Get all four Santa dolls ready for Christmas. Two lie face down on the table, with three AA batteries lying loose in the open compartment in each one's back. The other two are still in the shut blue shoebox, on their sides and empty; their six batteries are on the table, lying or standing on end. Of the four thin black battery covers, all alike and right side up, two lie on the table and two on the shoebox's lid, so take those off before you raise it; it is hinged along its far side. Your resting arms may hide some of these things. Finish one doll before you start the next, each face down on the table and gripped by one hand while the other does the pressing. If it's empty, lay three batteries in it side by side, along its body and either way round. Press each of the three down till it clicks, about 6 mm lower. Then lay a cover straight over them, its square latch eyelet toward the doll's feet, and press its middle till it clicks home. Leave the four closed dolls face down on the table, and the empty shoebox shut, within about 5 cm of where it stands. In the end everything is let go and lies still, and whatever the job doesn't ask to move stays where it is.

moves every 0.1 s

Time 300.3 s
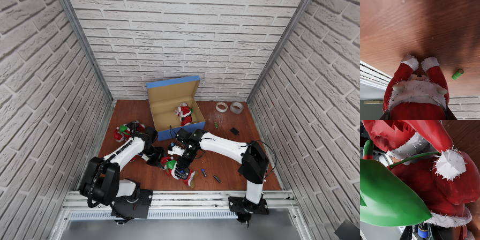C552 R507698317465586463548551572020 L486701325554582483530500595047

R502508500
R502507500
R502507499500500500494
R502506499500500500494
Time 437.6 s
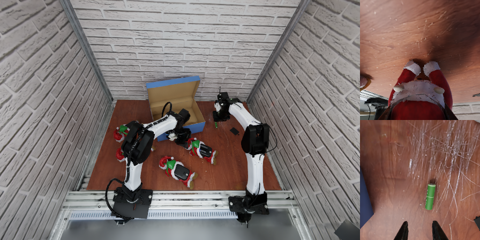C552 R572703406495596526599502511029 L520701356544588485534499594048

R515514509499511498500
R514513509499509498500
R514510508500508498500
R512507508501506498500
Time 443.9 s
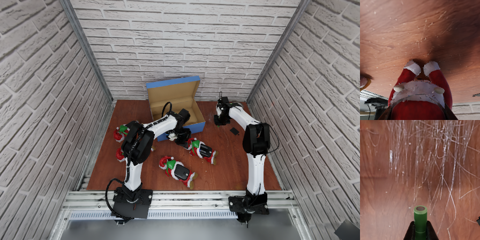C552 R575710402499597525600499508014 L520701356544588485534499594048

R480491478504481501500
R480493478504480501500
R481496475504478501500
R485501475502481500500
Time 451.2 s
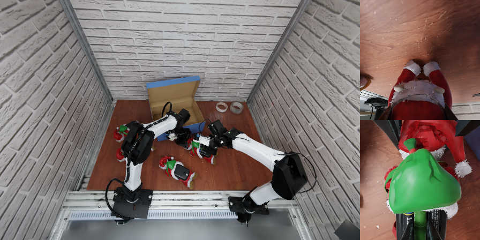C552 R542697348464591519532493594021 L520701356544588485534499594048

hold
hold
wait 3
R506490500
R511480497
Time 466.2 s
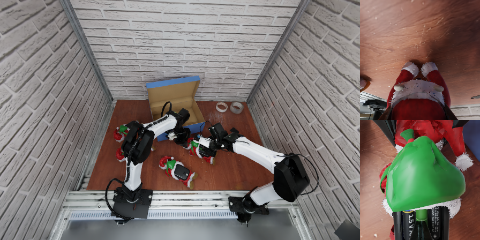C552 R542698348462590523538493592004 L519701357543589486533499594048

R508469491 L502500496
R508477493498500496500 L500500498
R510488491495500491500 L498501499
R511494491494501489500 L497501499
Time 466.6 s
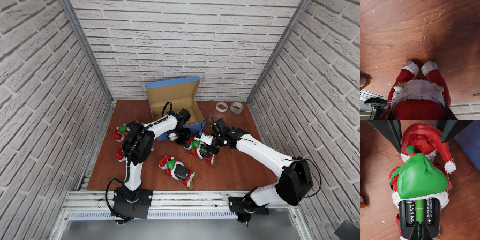C552 R543690347465591522538492592004 L520701357544588485534499594048

R512501491493501487500 L497501499
R514504489492501486500 L497501499
R515502490493501485500 L497501500
R512501493495501489500 L497501500
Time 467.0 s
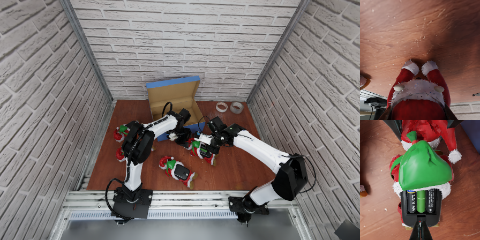C552 R545690346476596517537493593004 L520701357545588485534499594048

R509502494497501493500 L497501500
R507503495498501496500 L497501500
R505502497498501497500 L498501500
R503502498 L498500500
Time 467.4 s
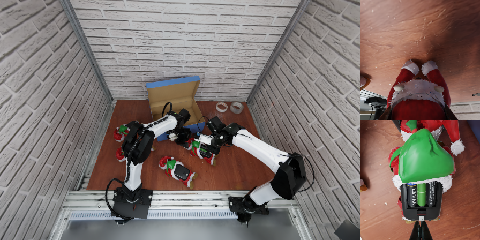C552 R547690345481597515537493593004 L520701357545588485534499594048

R502502499 L498500500
L498500500
L498500500
L498500500
L498500500
L498500500
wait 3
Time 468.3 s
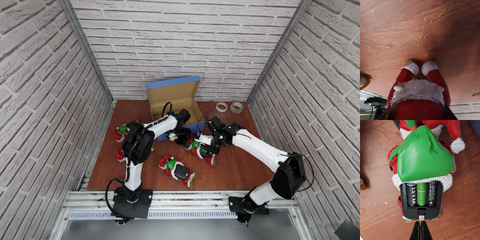C552 R547690345482597515538493592004 L520701357545588485534499594048

R512502509500503501540
R523504518501506502540
R523505518500505502540
R526507520500505502521
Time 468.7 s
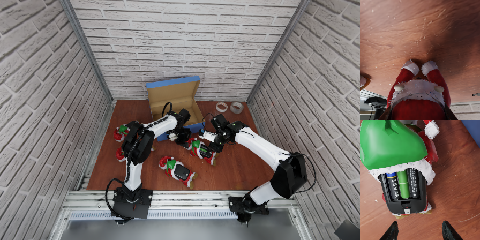C552 R554690350483597517545493589057 L520701357545588485534499594048

R525509520500504503512
R529511524500504504500
R523509519500503503500
R522509519500502504500
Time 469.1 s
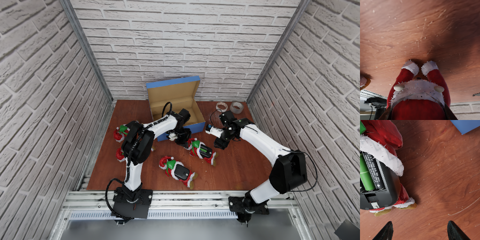C552 R563692357483597518552493585063 L520701357545588485534499594048

R522509520500502504500
R527509526501503505500
R522506522501503504500
R520502525503502504500
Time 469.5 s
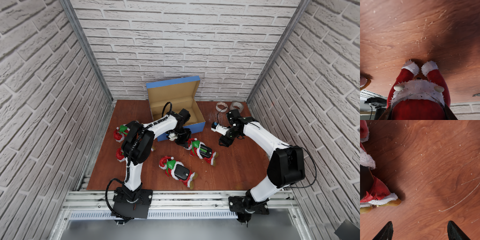C552 R573696362483597517558496581063 L520701356545588485534499594048

R520499528504503505500
R526501532504504505500
R522501526503503505500
R522502525503503504500
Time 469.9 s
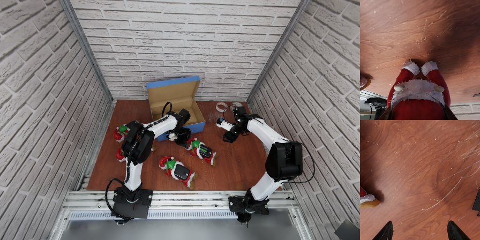C552 R581698370483597519564496577063 L520701356544588485534499594048

R522501526503503505500
R527502531503504505500
R522502525503503504500
R522503525503503504500
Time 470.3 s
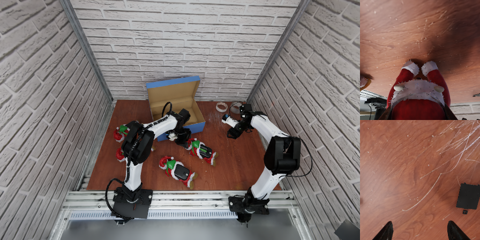C552 R590699378482596521569497572063 L520701356544588485534499594048

R522503525503504505500
R528503531503505505500
R524503524502504504500
R523505523502504504500
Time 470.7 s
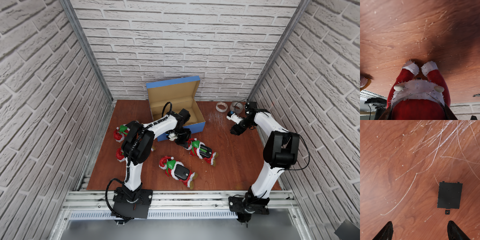C552 R599701386482596524574497567063 L520701356544588485534499594048

R521507522502503504500
R523508524502504505500
R520508518502503504500
R516509514502502504500
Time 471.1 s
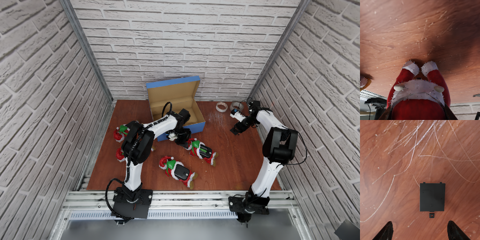C552 R606705392482595524578499563063 L520701356544588485534499594048

R509510512502501503500
R507510513503500503500
R507510512503500503500
R507508511503500503500
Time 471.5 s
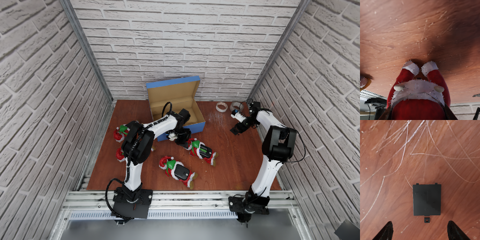C552 R608709394481595524579500561063 L520701356544588485534499594048

R506503510503500503500
R503503508503499502500
R501504506503499502500
R500507505503499502500
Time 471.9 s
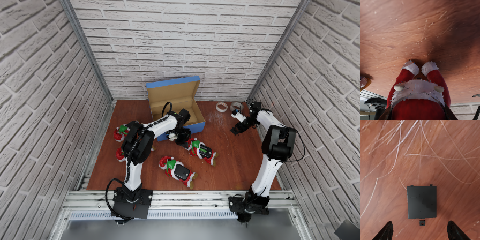C552 R609709395482595526579499561063 L520701356544588485534499594048

R500510504502499502500
R500511501501499503500
R499511499500499503500
R499510498500499503500
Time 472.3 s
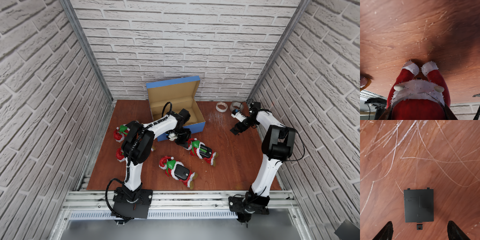C552 R609710397482594527579498561063 L520701356544588485534499594048

R499508498500499503500
R499508498500499503500
R499507497499499503500
R499506498
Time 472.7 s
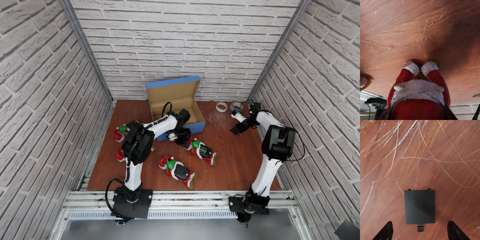C552 R609712396480594527579499561063 L520701356544588485534499594048

R500504499
hold
hold
hold
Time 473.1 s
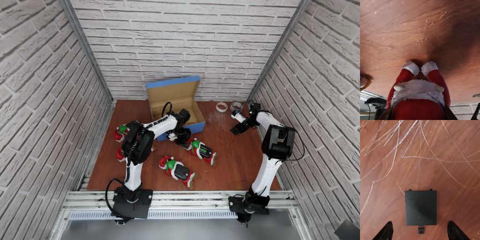C552 R609712396479594527579500562063 L520701356544588485534499594048

hold
R500507500
R500513501
R500520501
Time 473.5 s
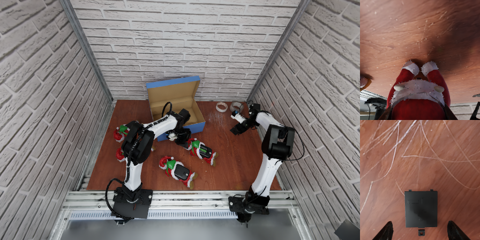C552 R609714396479594526579500562063 L520701356544588485534499594048

R500522502
R500519503
R501515505
R500508505
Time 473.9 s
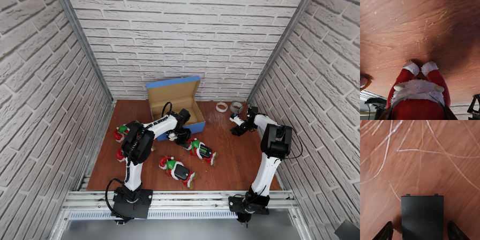C552 R609721396479594525579501562063 L520701356544588485534499594048

R500503504
R500500502501500499495
R500500501501500500495
R500500500501500500492
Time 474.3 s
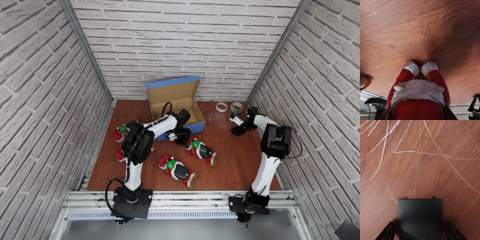C552 R609721397479594527579501562058 L520701356544588485534499594048

R499500500500500500492
R500500500500500499492
R501500499500500499492
R501500499500500499492
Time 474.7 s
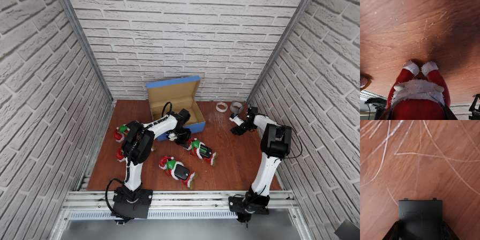C552 R609721397478594527579501562047 L520701356544588485534499594048

R501500499500500499492
R501500499500500499492
R501500499500500499495
R501500499500500499495
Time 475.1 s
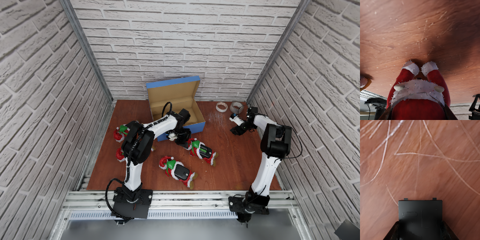C552 R609721397478594527579501562046 L520701356544588485534499594048

R501491499500500499506
R501482499
R501477499
R501472500
